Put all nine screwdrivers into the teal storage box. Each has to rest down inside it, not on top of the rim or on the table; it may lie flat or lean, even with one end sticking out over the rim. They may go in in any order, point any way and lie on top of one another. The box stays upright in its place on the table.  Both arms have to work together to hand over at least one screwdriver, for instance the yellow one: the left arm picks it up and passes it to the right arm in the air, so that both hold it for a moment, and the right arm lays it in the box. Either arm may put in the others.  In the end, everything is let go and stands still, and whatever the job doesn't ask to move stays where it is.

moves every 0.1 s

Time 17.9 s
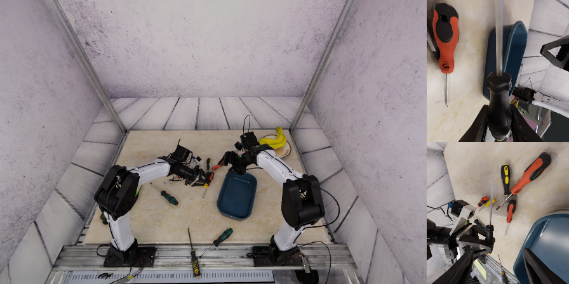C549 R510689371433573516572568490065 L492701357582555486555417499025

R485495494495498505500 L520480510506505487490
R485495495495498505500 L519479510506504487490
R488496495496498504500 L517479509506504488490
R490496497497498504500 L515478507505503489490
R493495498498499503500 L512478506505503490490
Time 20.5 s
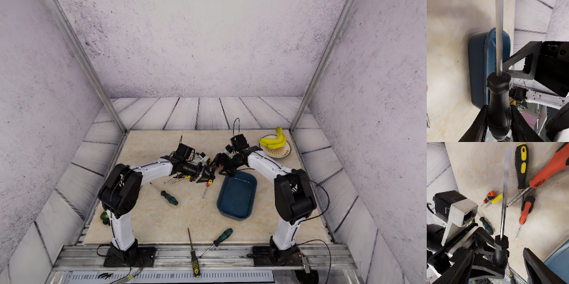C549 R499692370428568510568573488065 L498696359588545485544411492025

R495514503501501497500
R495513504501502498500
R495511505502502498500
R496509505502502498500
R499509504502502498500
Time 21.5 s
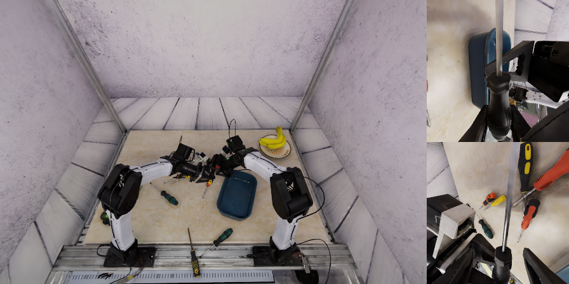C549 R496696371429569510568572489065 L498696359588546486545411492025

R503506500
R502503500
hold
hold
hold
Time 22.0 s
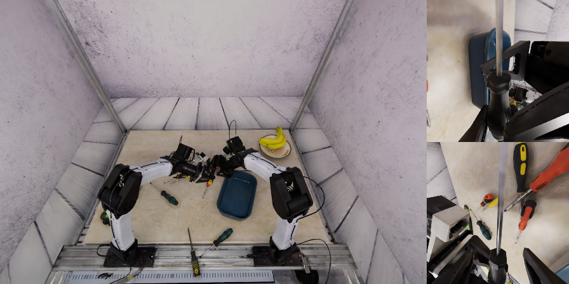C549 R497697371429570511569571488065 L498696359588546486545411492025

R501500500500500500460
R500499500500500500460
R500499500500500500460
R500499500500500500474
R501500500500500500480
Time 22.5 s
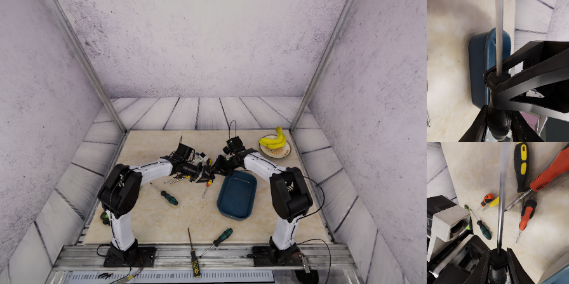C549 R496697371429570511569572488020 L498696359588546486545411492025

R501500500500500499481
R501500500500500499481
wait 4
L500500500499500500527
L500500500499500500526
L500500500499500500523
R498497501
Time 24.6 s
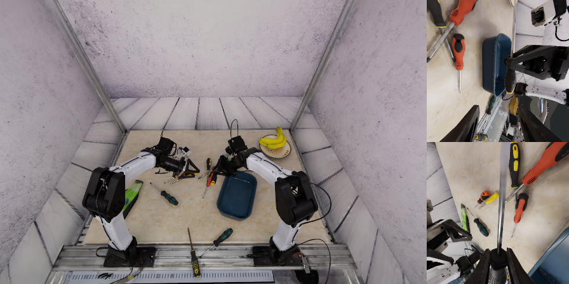C549 R500694368434574512573567488020 L478689362587549491548413490051

R525509472497505484490 L462505491504501506500
R529516468495505481490 L455506491505500508500
R524513474496505484490 L463505493504499507500
R525512476497505484490 L463506492504499508500
R526513476497506483490 L461507491504500509500
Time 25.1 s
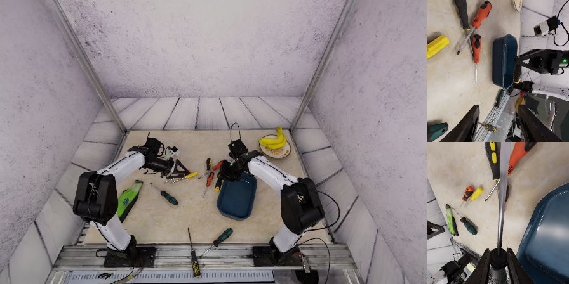C549 R506696361447584513582555485020 L464688361584554496553417486051

R528514472496507481490 L454507491505499510500
R524511477496507484490 L462507493504499508500
R526513477497507484490 L463507491504500508500
R527517477497508482490 L462507490504500509500
R530521473497508480490 L456507490505499510500
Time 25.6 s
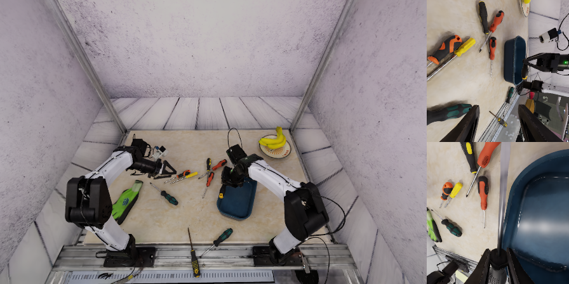C549 R511699355460591513589542481020 L451687361580560503560422481051

R525516478497508484490 L463506491504499508500
R526521480498508484490 L464506490504500508500
R526526482499509483490 L463507490503501508500
R527533479499509480490 L456507489504500509500
R522525485500508484490 L465506491503500508500
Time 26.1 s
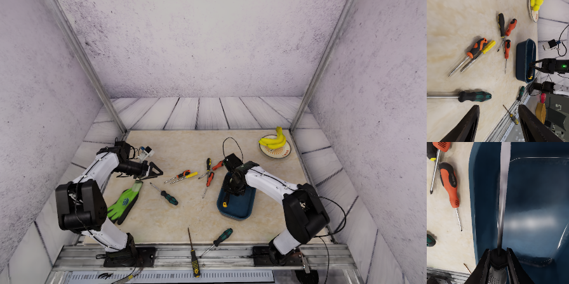C549 R517708348478597512594524476020 L433688361573567514568430479051

R518529493501507489490 L466503491504501508500
R515537498501506493490 L464502491504501507500
R513547497500505494490 L459502491504500507500
R512541497500504494490 L464501494503500507500
R510524499501504495490 L471500494503502506500
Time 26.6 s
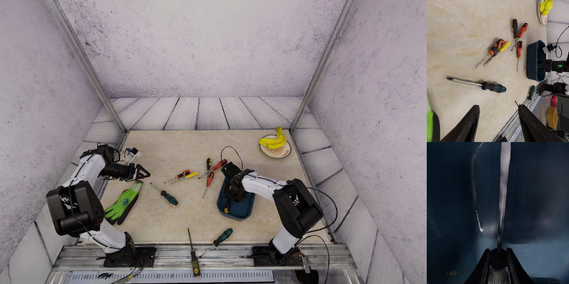C549 R519721346484598512595519474020 L419688359567571521574437477051

R508510501502504496490 L476499495502502505500
R509505500502504496490 L478500494501502504500
R511506496500504496490 L478502495500501503500
R512507495499503495490 L483503495499502502500
R512507493499503495490 L486504496498502502500
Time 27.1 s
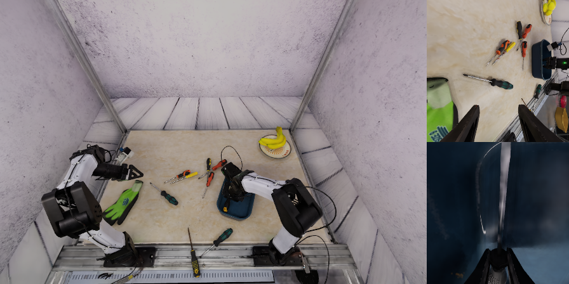C549 R519721348483597515594520474020 L411686359564573525577441474051

R511506493499503495490 L488505496498502501500
R509504495499502496490 L488506496497501501500
R507502496499501497490 L488506496497501501500
R506502496 L488506497497501501500
R505502497 L491506497497501500500
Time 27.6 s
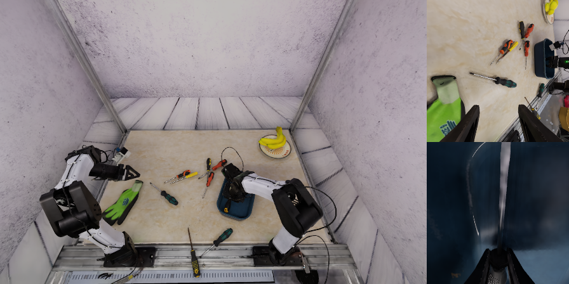C549 R520722347485598515594519471020 L408686358563574526578443473051

R505502497 L494506497497501500500
R505502498 L496506496496501500500
R504502498 L497506497496501500500
R504502498 L497506497496501499500
R503502498 L497505497496500499500
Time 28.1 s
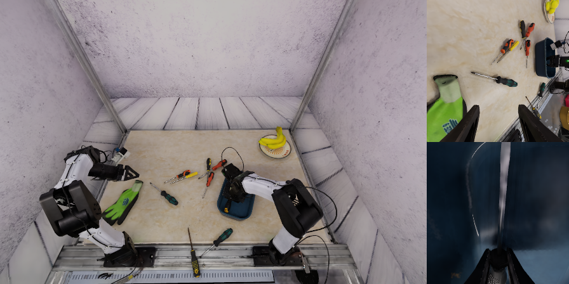C549 R520722347485598515594519471020 L407687358563574525578443473051

R503502498 L497505497496500499500
R503502498 L498503498
R503502498
R503502498
R503502498
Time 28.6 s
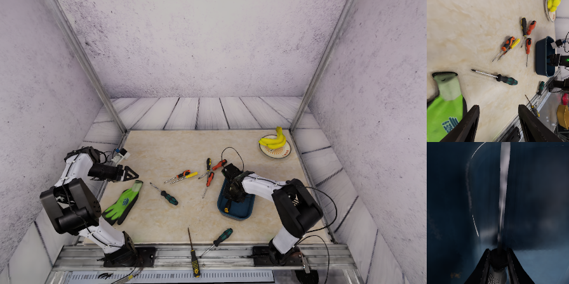C549 R520722347485598515594519471020 L406688358563574523577442474051

R503502498
R503502498
R503502498499500499514
R503502498499500499512
R502501498499500499511
R494497503500499503500
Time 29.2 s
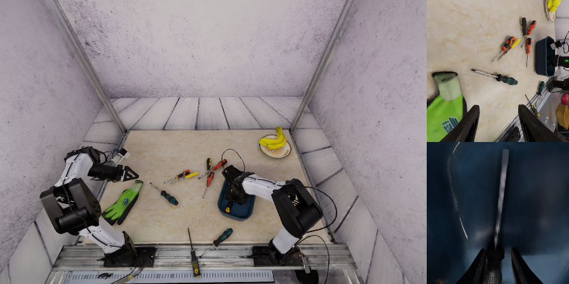C549 R523723345490599514595513471032 L406688358563574523577442474051

R491496505501500504500
R491496504501500504500
R491478504501500504500
R491459505501500504500
R490440512501503503500
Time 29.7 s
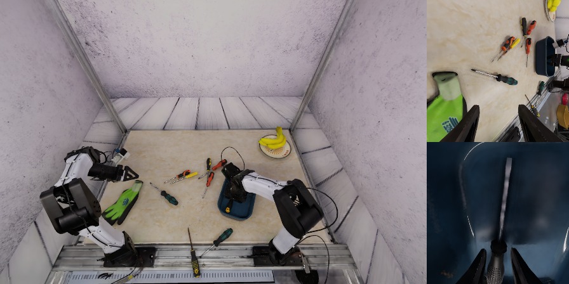C549 R523720346491599513595513471032 L406688358563574523577442474051

R490428516501507502500
R492443522499512500509
R495462524497516498509
R499482525495518495505
R499497530494520494513
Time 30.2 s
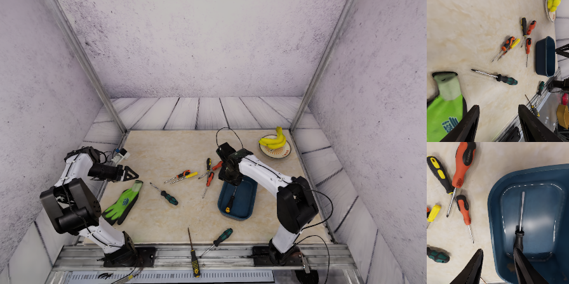C549 R516699359491598517591515460043 L406688358563574523577442474051

R498499536497521494513
R498500536499521495507
R497500537501521495509
R497501539501522495509
R498501538502521496505
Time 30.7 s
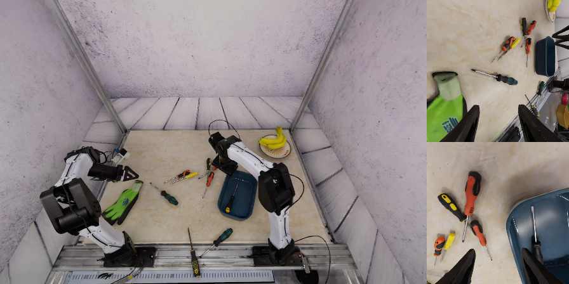C549 R511699375500599517580510442061 L406688358563574523577442474051

R499504539502521496500
R500506538501521495500
R499507538501520495500
R501507527501516496500
R505512515500512496500
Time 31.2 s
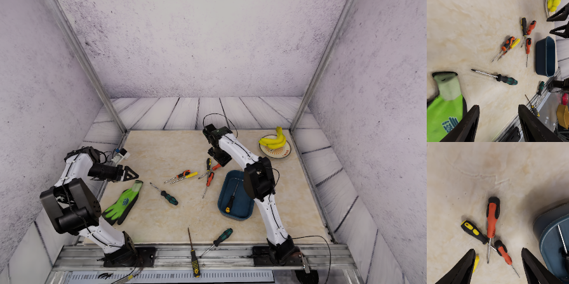C549 R508702389507598519568509427061 L406688358563574523577442474051

R507514509499510497500
R505515512500508498500
R504515513501507498500
R504514511501506498500
R503510511502505499500
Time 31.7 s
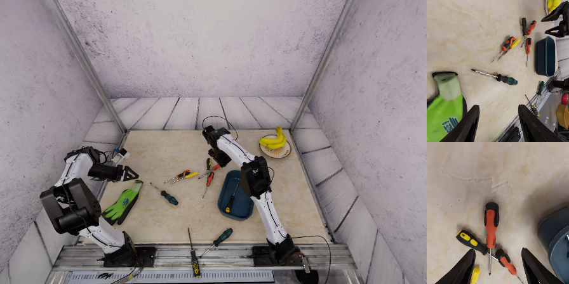C549 R508707392510598517564506424061 L406688358563574523577442474051

R502508511502505499500
R501508512502505499500
R501509513502505499500
R503509510502505499500
R505507506501504499500
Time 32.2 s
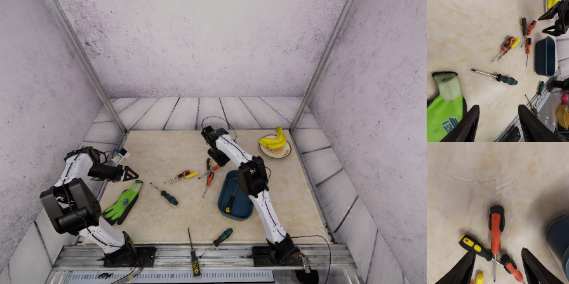C549 R507709394510598518563507423061 L406688358563574523577442475051

R505504505501504499500
R505503505501503499500
R504503505501503499500
R504503505501503499500
R504503505501503499500
R504503504501503499500
R503502502
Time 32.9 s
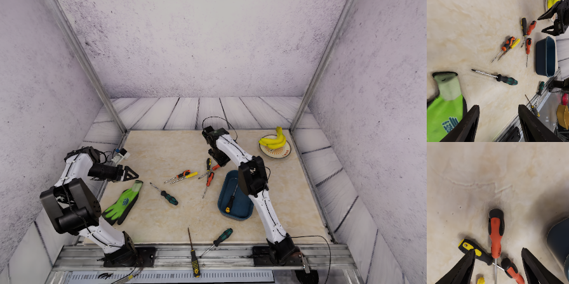C549 R508710395512598518561507421061 L406688358563574523577442474051

hold
hold
hold
hold
hold
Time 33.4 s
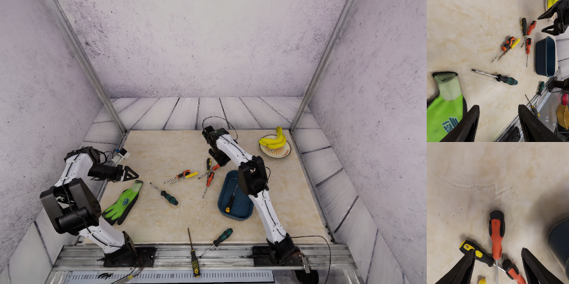C549 R508710396512598518560508421061 L406688358563574523577442474051

hold
hold
hold
hold
hold
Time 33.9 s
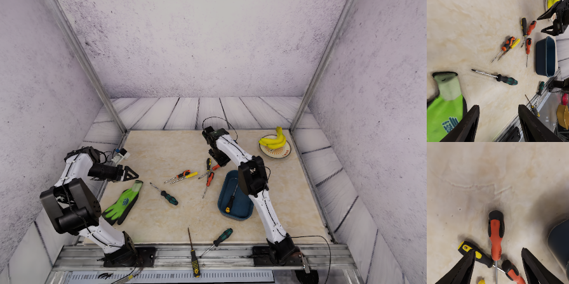C549 R509711395512598518560507420061 L406688358563574523577442474051

R499498500
R499498500
R501509502
R502519504
R503525505
R502521508501501501500
R501518510
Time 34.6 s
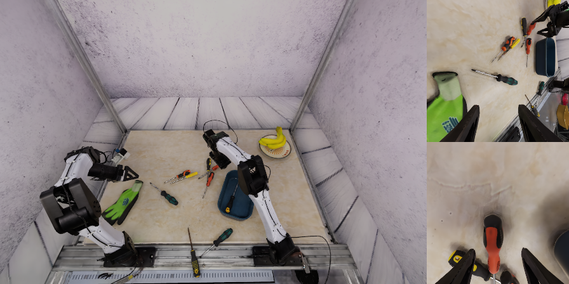C549 R509717396513598518560507420061 L406688358563574523577442474051

R500518509
R501520506
R502521504
R502520504
R502518504
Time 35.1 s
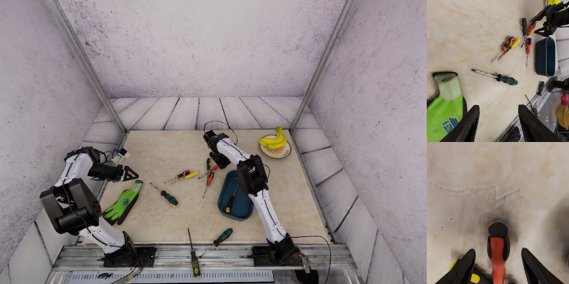C549 R509720398512597519559509420061 L406688358563574523577442475051

R502518503
R502516502
R502513501
R502511501
R502511500
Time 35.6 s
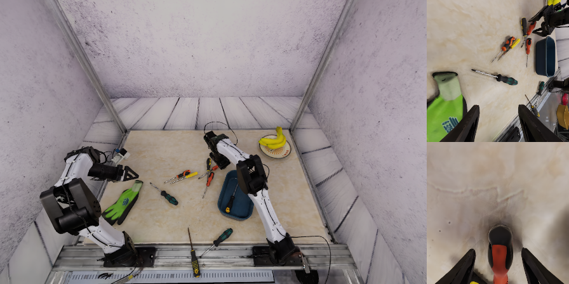C549 R509722399512597520559509420061 L406688358563574523577442475051

R502510500
R502509500
R501505500
R500504500
R500504500
R500504500
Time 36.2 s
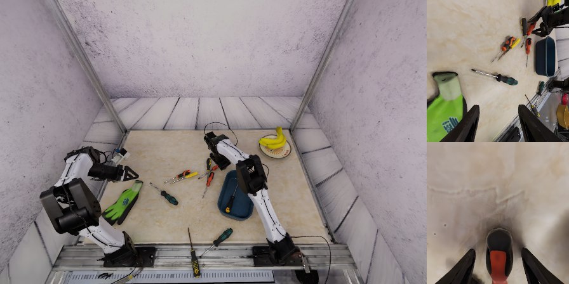C549 R510724399512597519559508420061 L406688358563574523577442475051

R500504500
R500504500
R500504500500500500460
R500503500500500501460
R499503501500500501460
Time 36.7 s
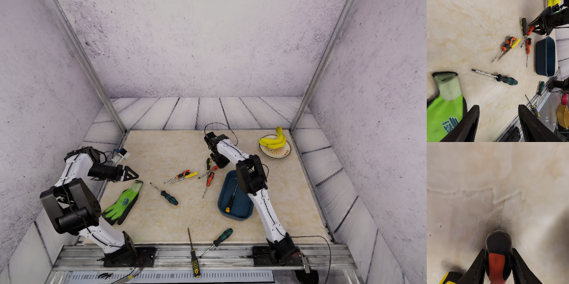C549 R510724398513598517560506420031 L406688358563574523577442475051

R498502501501500501470
R498502501501500501470
R498502501501500501470
R498484501
R498466501
R500445497500497502490
R503427490499494503490
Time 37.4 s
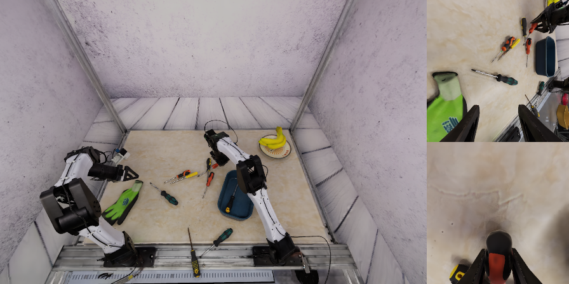C549 R510719400512598518560507421031 L406688358563574523577442475051

R510427473497487505490
R517429459495482506490
R513439464497485506490
R510446468500484508490
R508460466500482510490
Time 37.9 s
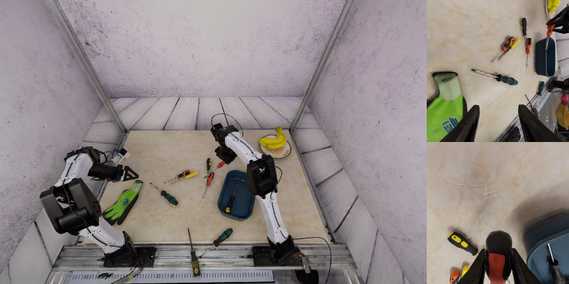C549 R517705389507599511572503431030 L406688358563574523577442475051

R508472466499484508490
R508470469502483510490
R507468471504481512490
R505470474504483511490
R506475473505483512490
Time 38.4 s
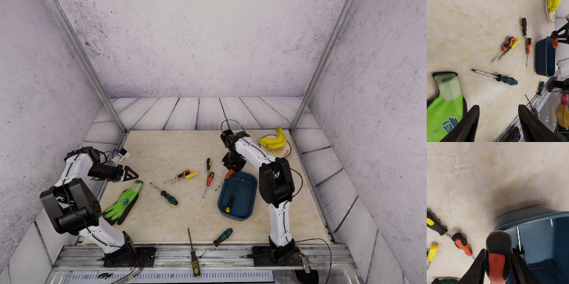C549 R524704375498600503584503446030 L406688358563574523577442475051

R506483472506482512490
R506488470504483511490
R502497479506485511490
R497506489507486511490
R496513491507488509490
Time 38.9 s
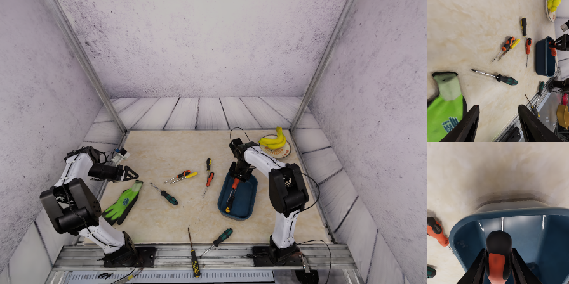C549 R529709365492600500591508459030 L406688358563574523577442475051

R494504497507491508490
R491499504509494508490
R490497509509497507490
R491499507508498506490
R492499505506499505490
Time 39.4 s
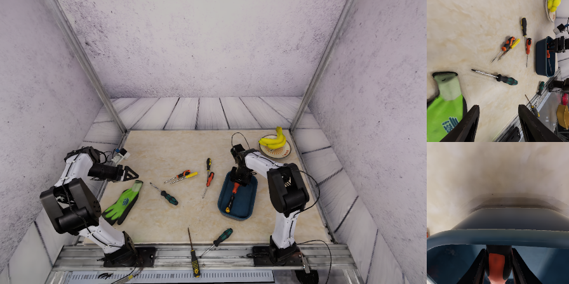C549 R529717363488599501593512465030 L406688358563574523577442475051

R492500504505499504490
R493500503504499504490
R494501502503499504490
R494500501502499503490
R494500501502499503490
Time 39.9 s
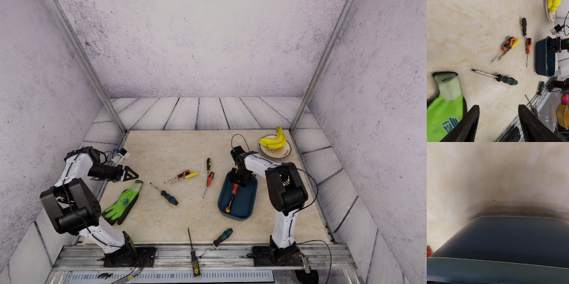C549 R529721365487599503593513466030 L406688358563574523577442475051

R494499501503499503490
R494496500503499503490
R494494499502500503490
R495494498502500503490
R495494498502500503490
R495494498502500503490
R495494498502500503490
R495494498502500503490
R495494498502500503490
R495494498502500503514
R495494498502500503513
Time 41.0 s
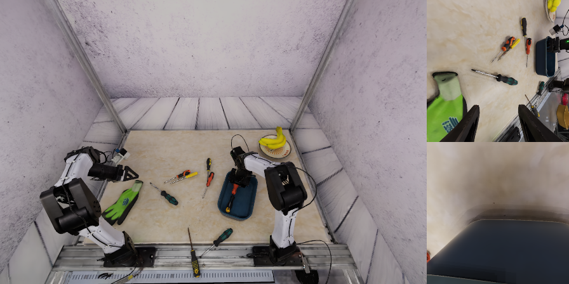C549 R529723365487599503593514466037 L406688358563574523577442475051

R495494498502500503512
R495491499502500503500
R495491499
R496491500
R498475501
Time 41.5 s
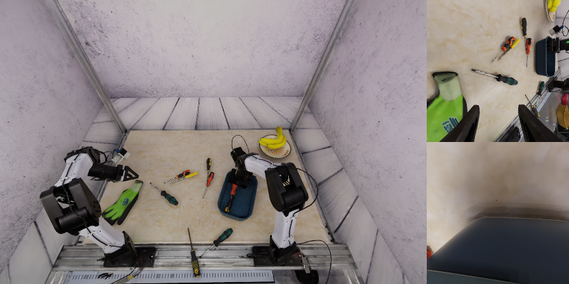C549 R528722364484599504593516467043 L406688358563574523577442475051

R499461502
R499444502
R498433504501499499500
R489437508503497496500
R481446511505494493500
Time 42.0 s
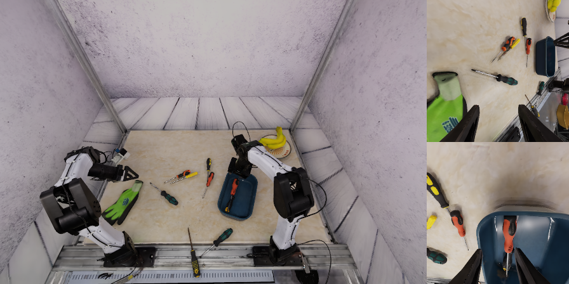C549 R525700369482598511593521469043 L406688358563574523577442475051

R473473514505492491500
R473498518505492489500
R477519521504494488500
R478527525505495487508
R475523530509494488508
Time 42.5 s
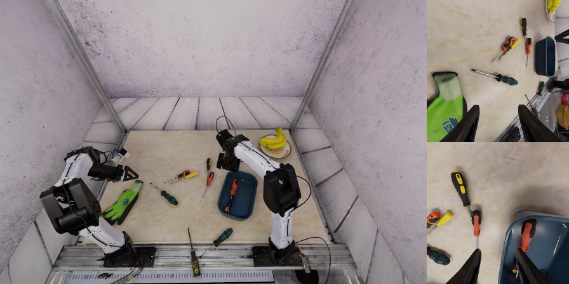C549 R513698375488598515597515481048 L406688358563574523577442475051

R472518536512493490505
R470518538513493490500
R471520538513493489500
R472520536512493490500
R481515527509495491500
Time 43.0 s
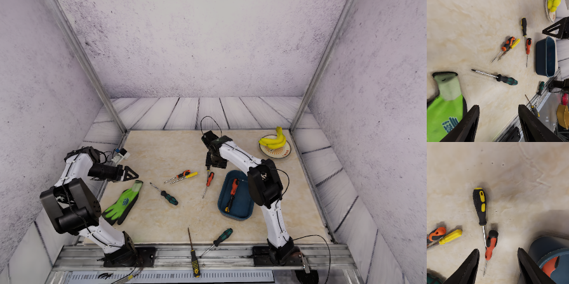C549 R500705385494596526599508491050 L406688358563574523577442475051

R485512524508496492500
R487510522507497493500
R487511521507497493500
R487514518505497493500
R490514515504497493500
